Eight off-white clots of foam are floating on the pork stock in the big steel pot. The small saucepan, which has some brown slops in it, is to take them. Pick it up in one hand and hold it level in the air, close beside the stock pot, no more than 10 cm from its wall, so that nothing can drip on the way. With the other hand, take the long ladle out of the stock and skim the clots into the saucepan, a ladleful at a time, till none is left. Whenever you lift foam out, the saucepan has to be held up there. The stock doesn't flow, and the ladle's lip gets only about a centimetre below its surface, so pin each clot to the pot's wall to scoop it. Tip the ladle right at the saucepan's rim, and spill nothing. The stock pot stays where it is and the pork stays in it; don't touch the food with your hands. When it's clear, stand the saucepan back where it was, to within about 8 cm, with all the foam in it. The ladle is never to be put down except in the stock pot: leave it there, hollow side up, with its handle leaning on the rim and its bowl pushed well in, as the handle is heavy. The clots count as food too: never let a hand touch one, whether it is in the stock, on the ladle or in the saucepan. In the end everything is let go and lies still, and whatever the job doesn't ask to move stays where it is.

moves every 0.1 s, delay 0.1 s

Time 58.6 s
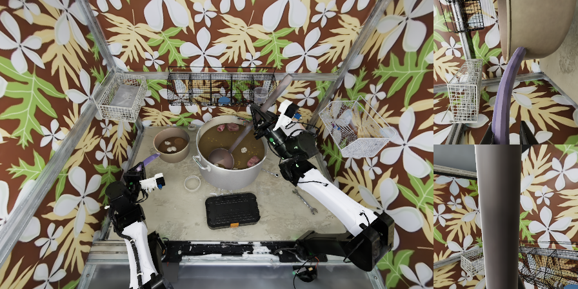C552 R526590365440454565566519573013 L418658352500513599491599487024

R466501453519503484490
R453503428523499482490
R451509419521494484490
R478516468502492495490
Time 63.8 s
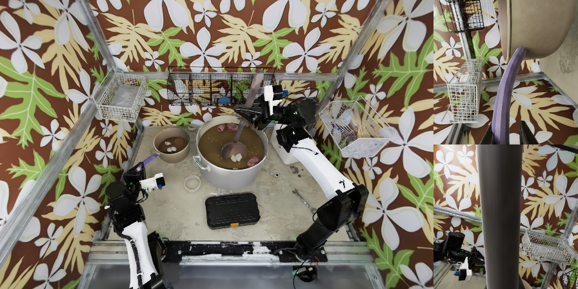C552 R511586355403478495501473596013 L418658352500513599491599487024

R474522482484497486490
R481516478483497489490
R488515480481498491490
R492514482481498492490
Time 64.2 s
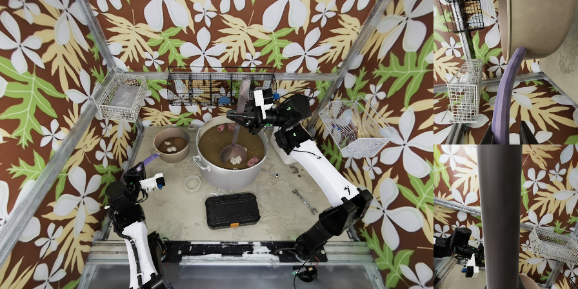C552 R505587349401485492496473596013 L418658352500513599491599487024

R494517489481499493490
R495519494480499493490
R495521498479499493490
R494523499478498492490
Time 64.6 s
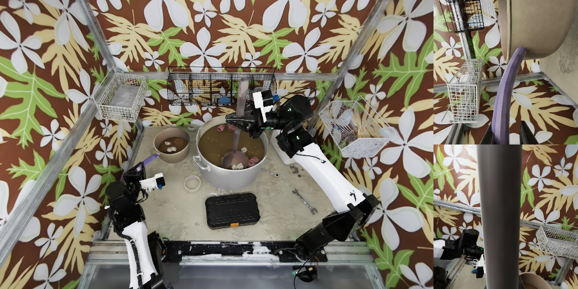C552 R505587345401487491494478597013 L418658352500513599491599487024

R493521504476497493490
R493520509473496493490
R493520534465496493490
R492520559461497493490
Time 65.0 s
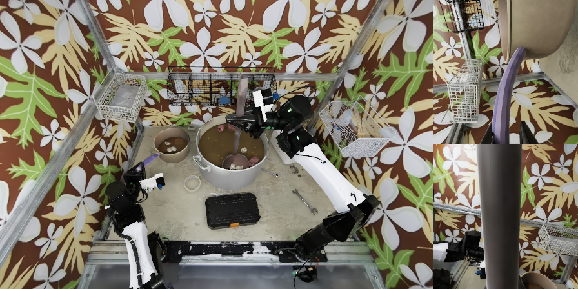C552 R505587346401487491493484598013 L418658352500513599491599487024

R491520578459498495490
R492522583460499496490
R504514566469501502490
R514505550476504507490
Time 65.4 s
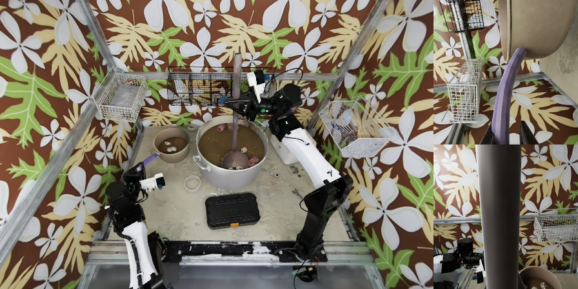C552 R504588368401485496494510599013 L418658352500513599491599487024

R529498544481509511490
R537494548482513514490
R540491548488518513490
R540492546492522512490
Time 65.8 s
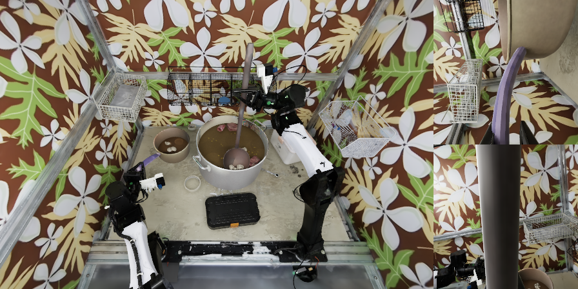C552 R514586381403476506501520598013 L418658352500513599491599487024

R535488534498524510490
R533483523503525508490
R526477507504521506490
R522470492505516505490
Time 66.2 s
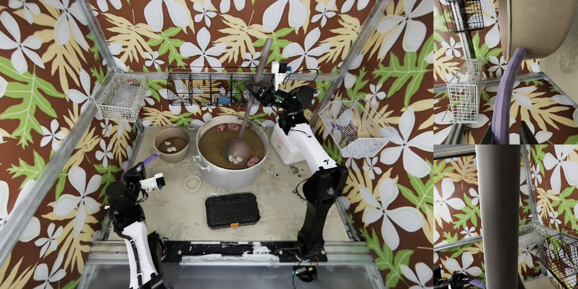C552 R524586391408469524519519596013 L418658352500513599491599487024

R515473489503511505490
R509483493500507504490
R505494502497506503490
R503501507495505502490
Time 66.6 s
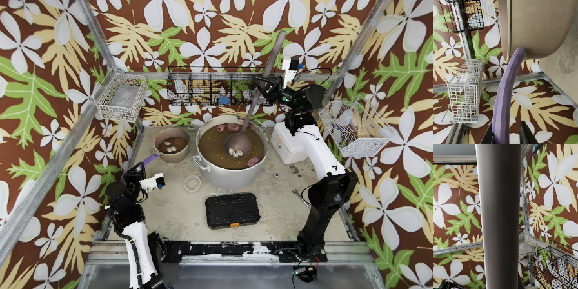C552 R528578387411464528526511596013 L418658352500513599491599487024

R503502508494505502490
R503501507494504502490
R503500505494503502490
R502497501497502502490
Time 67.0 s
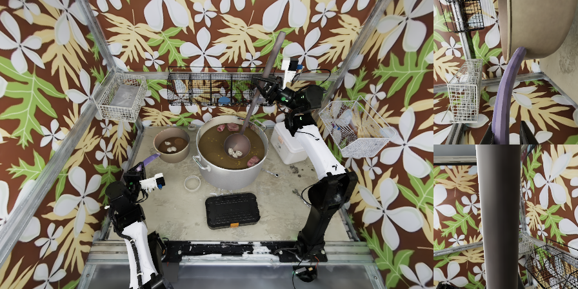C552 R529580389412465532529514595013 L418658352500513599491599487024

R501495497
R501494495
R500496495
R499498497
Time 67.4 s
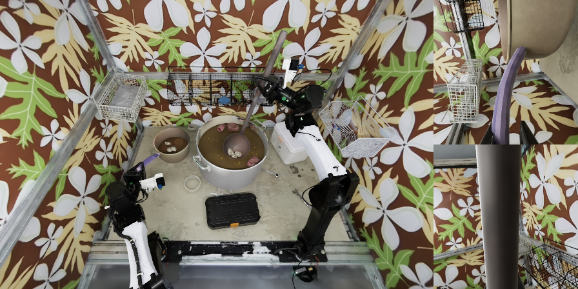C552 R529579389413464535531517594013 L418658352500513599491599487024

hold
R499502501
R499502501
R499502501
R499502501
R499502501
R499502501
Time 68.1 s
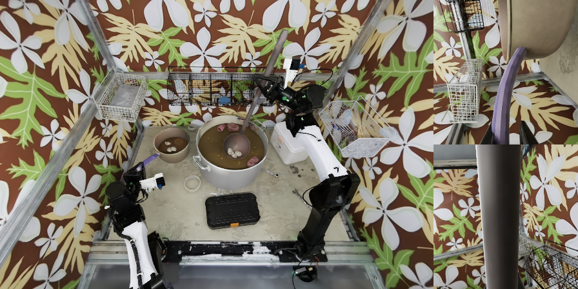C552 R529578389413464534531516594013 L418658352500513599491599487024

R499502501
R500502501
R500503502
R499503502
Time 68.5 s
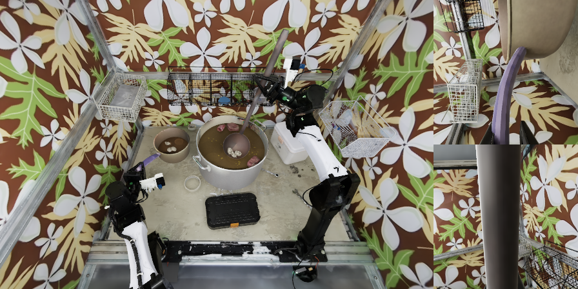C552 R529578388413463534530515594013 L418658352500513599491599487024

R499503501
R499503502
R510501503502508500490
R520499504505517500490
R534497500508528501490
R548486491512537501490
R553477480515542500490
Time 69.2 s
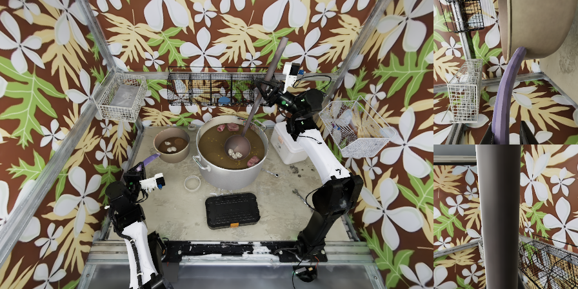C552 R533584391418465546542517589013 L418658352500513599491599487024

R551472474517543499490
R544475474517544498490
R539483478514545497490
R531491482512545496490
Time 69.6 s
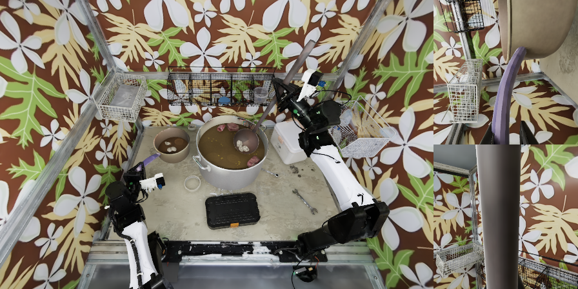C552 R547578383441458569574506567013 L418658352500513599491599487024

R524494482511544494490
R516493480511542494490
R512489478512541493490
R499494476513533493490
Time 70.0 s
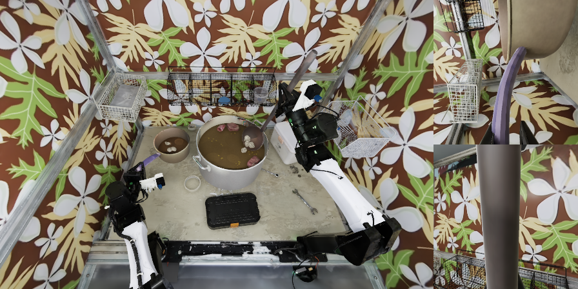C552 R550580378468455583594498535013 L418658352500513599491599487024

R490498475515526493490
R484506477513514493490
R481511479511505493490
R487512487508501495490
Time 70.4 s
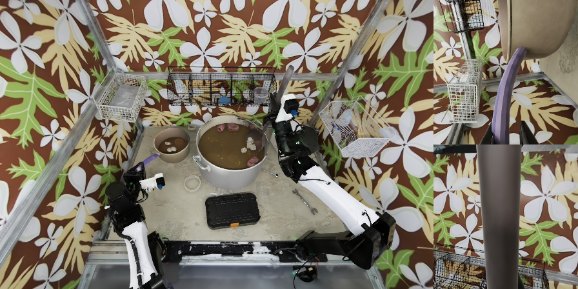C552 R543586374481453586598488515013 L418658352500513599491599487024

R490518495503500495490
R489517500499500495490
R485517502497500495490
R474515499496500494490
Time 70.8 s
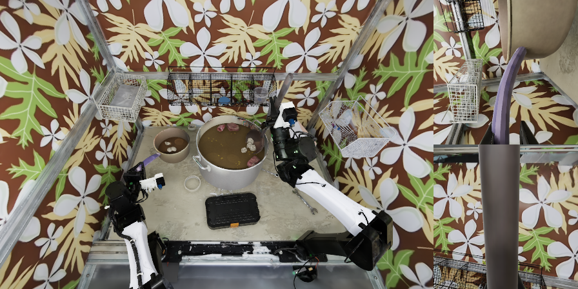C552 R543587371484447583599488512013 L418658352500513599491599487024

R466514496496499494490
R459513494496498494490
R456512494496497495490
R454510495495497496490
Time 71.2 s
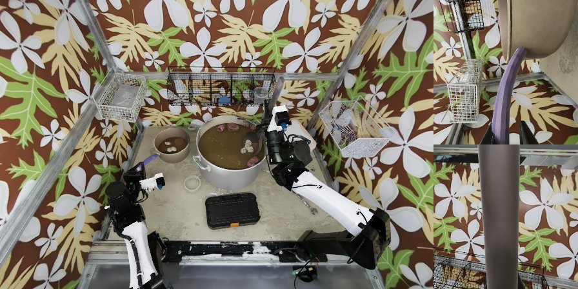C552 R537587367484447583599486510013 L418658352500513599491599487024

R453510495495496496490
R454509494496496497490
R455509492497495497490
R455509491497495497490
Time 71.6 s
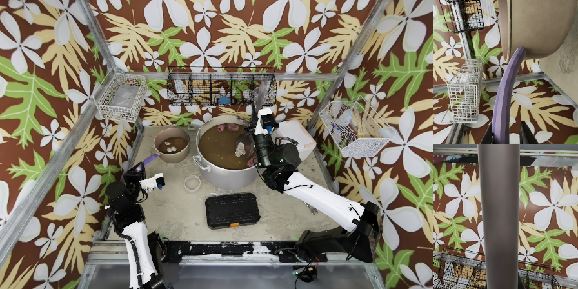C552 R526587364482448583598485511013 L418658352500513599491599487024

R454509490497494497490
R453509489497493497490
R453509489497492498490
R452510487498490498490
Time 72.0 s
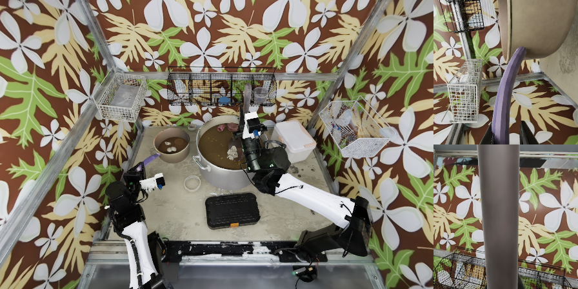C552 R516586360480448583598484514013 L418658352500513599491599487024

R452509486498488498490
R452508482499483499490
R451508479500478499490
R461509478502472500490
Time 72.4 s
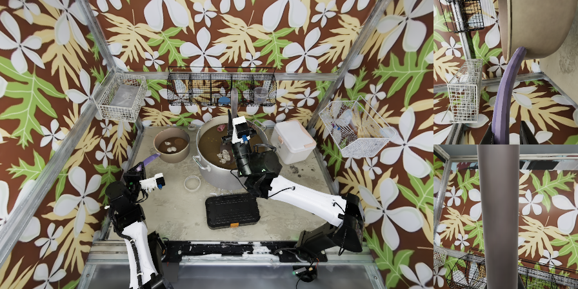C552 R506587355474448581597484521013 L418658352500513599491599487024

R470509477503468500490
R476510479503474499490
R481510481501481499490
R478509483499486500490
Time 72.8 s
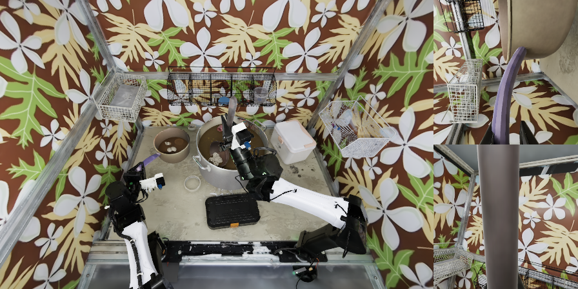C552 R502587350460445573591486539013 L418658352500513599491599487024

R476509481498488501490
R476510482497486502490
R478511485497486503490
R485513496494487504490
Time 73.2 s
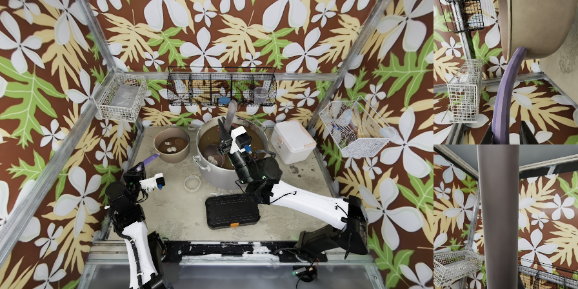C552 R499587346457444571589489545013 L418658352500513599491599487024

R488514502492487504490
R505515519486487509490
R521517536480486516490
R533521545477487519490
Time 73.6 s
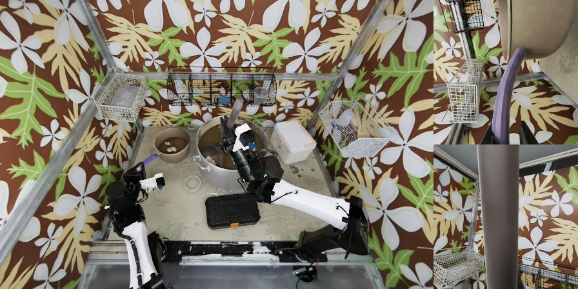C552 R503587350460445573589496546013 L418658352500513599491599487024

R535525548477488519490
R529521541480489516490
R522515533484489513490
R519507530488490510490
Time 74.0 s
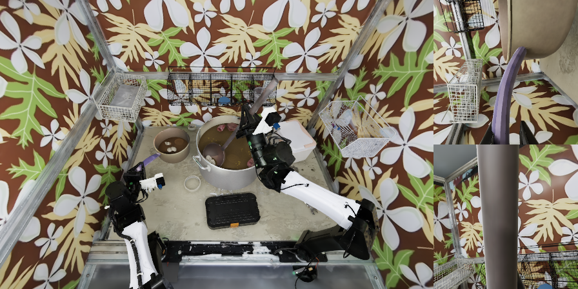C552 R521591366472452583587524543013 L418658352500513599491599487024

R520499529490492509490
R515489531495493505490
R510479533501495502490
R508474532505497502490
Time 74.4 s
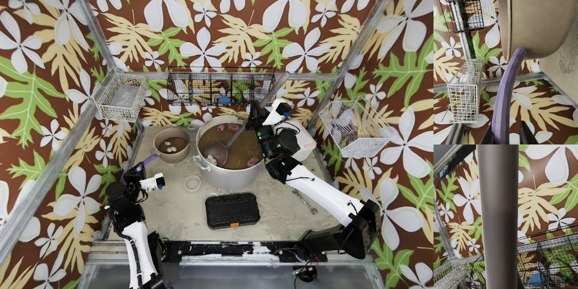C552 R530593378476460588584536539013 L418658352500513599491599487024

R506474529506498501490
R501479515505497501490
R498480503505495501490
R496481495505495501490
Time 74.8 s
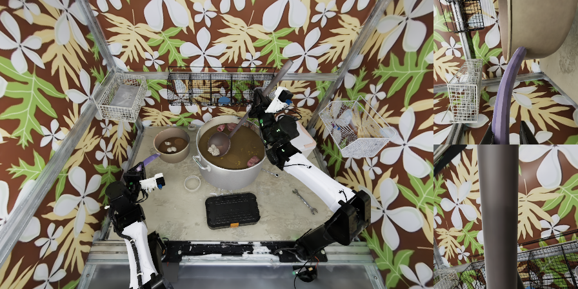C552 R534591389479460589586536537013 L418658352500513599491599487024

R496480493506495502490
R496479493506495502490
R496479493507495502490
R497482493506496502490
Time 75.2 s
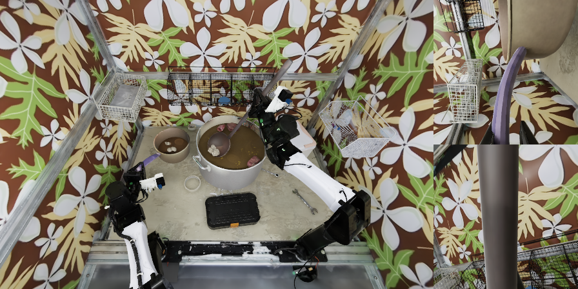C552 R533590388477460589585536539013 L418658352500513599491599487024

R498489496504498501490
R499495498
R500498500
hold
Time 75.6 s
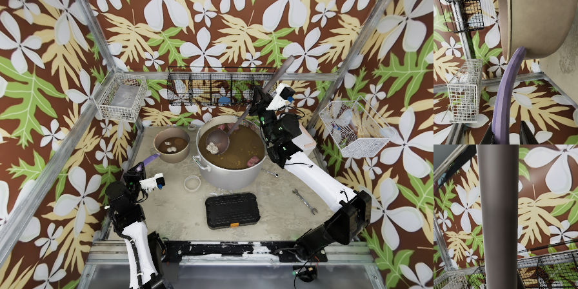C552 R533587387475456586583536542013 L418658352500513599491599487024

hold
hold
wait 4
R510497511494501506490
R518494522488501513490
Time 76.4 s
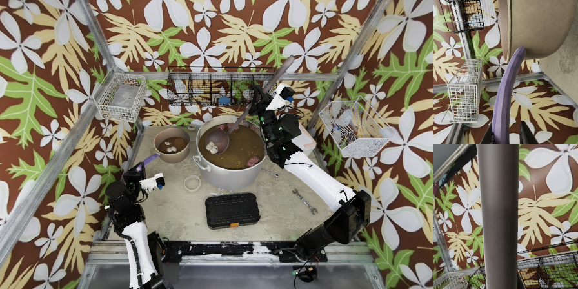C552 R533586387475456586583536543013 L418658352500513599491599487024

R521484525491504519490
R520480523494507521490
R498491511500509519490
R479502502504510517490
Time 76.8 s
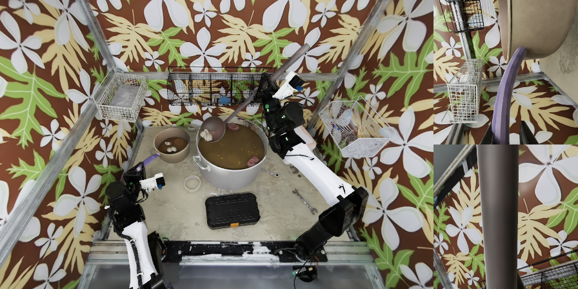C552 R539577393487453587577550538013 L418658352500513599491599487024

R458517493506509513490
R446522488507508511490
R441522484510507505490
R440516481513506502490
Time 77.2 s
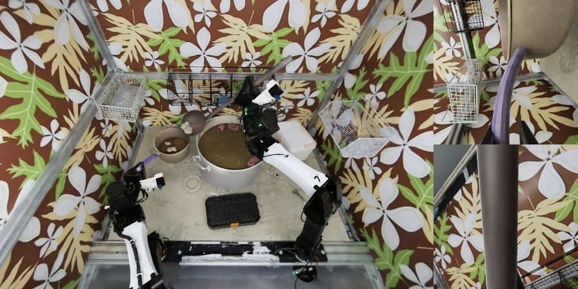C552 R522582393498447585573557537013 L418658352500513599491599487024

R437498473521501491490
R432482465527496482490
R435472458529493474490
R437467453529492470490
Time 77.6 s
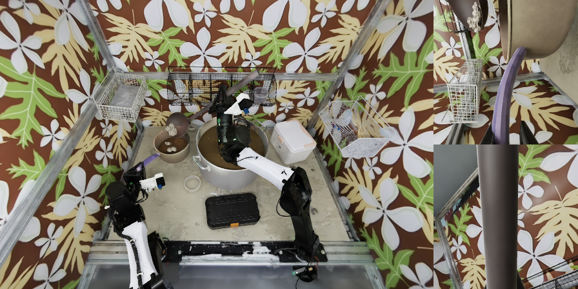C552 R500586388492434575576544547013 L418658352500513599491599487024

R436473448529492467490
R432481447528492465490
R425497447526493464490
R419510449525494462490
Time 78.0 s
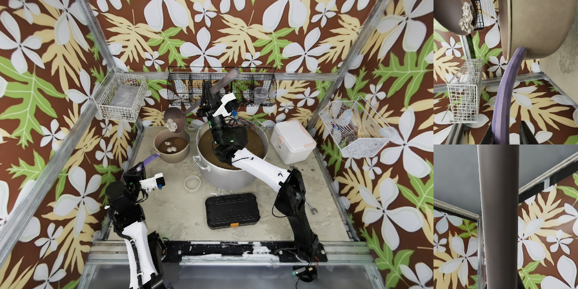C552 R486573372470419551578510562013 L418658352500513599491599487024

R418524449524495462490
R419532448524495462490
R426541446525495463490
R433546444527495465490
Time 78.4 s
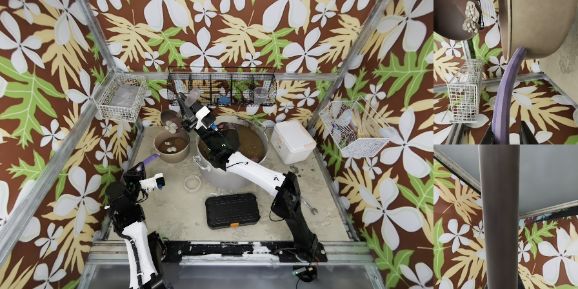C552 R466575356443422527570471565013 L418658352500513599491599487024

R442553446526496469490
R447561449524497471490
R459556462517498476490
R472542472511499482490
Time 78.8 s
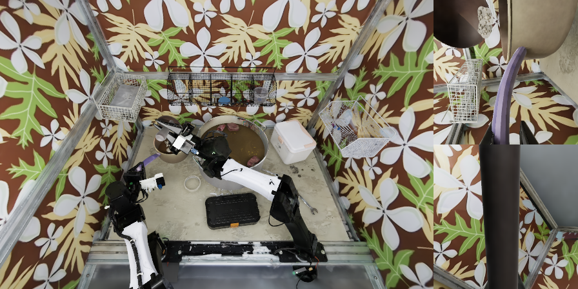C552 R450589340423436505554440559013 L418658352500513599491599487024

R487522483507500489490
R496509491504502493490
R500503494503502495490
R500502495502502496490
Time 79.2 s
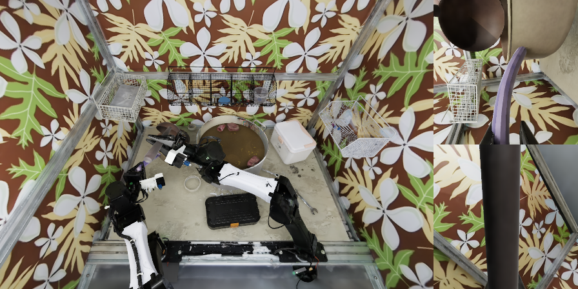C552 R445596336417444499546432557013 L418658352500513599491599487024

R500501495502502496490
R501501495501502496490
R501500495501502497490
R502496495
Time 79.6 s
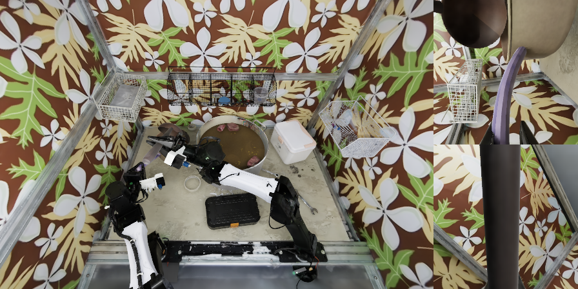C552 R445598336416446500544430556013 L418658352500513599491599487024

R503493495
R502495498
hold
R499502502
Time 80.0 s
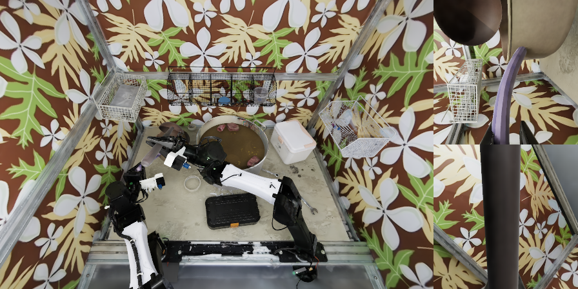C552 R446596334416446499544429555013 L418658352500513599491599487024

R499502502
R499502502
R499502502
R499502502
R499502502
R499502502
R499502502
R499502501
R499502501
R499502501
R499502501
R499502501
R499502501
R505487514492500504490
R510472527484501508490
R525449539479502516490
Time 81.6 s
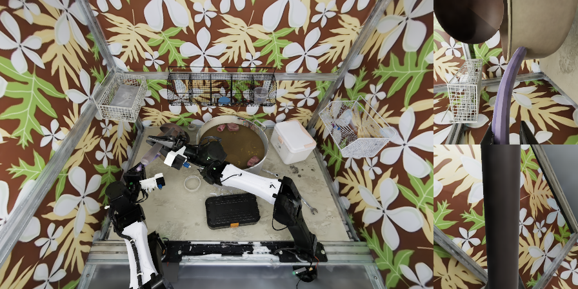C552 R446595335416445501546431557013 L418658352500513599491599487024

R537435547478502522490
R556444551480502522490
R567460551482500520490
R573482548482499515490 L491496507504501503490
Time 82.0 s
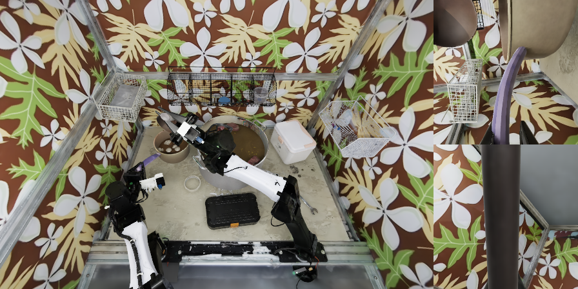C552 R459575345431429513560453565013 L418658352500513599491599487024

R581485541484498513490 L482493513509502507490
R590480531485497515490 L467501520509501508490
R595473525488497518490 L456510523508498508490
R597474523488497520490 L454520522506497507490
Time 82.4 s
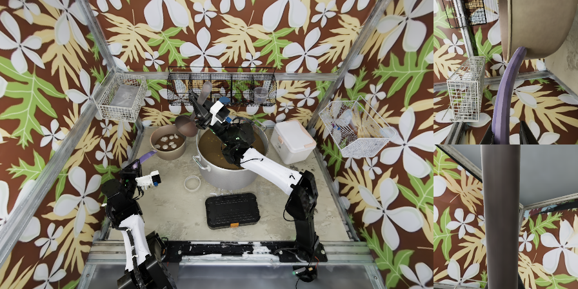C552 R481576363438428531566472570013 L411659357500510600490599490024

R594481526487498520490 L456523520505497506490
R589494533482498522490 L464521517506499507490
R585504540478498524490 L470521516507500507490
R580517545475498526490 L481525511506501507490
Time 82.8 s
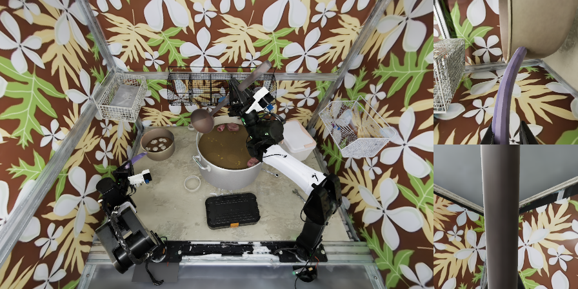C552 R511571373454422543572495569013 L395674364494512599492599487024

R577526547473498528490 L489528507506501506490
R575536546471499530490 L497525502504502505490
R572542543471499531490 L502524498502502503490
R567549538471500531490 L505525495500502501490
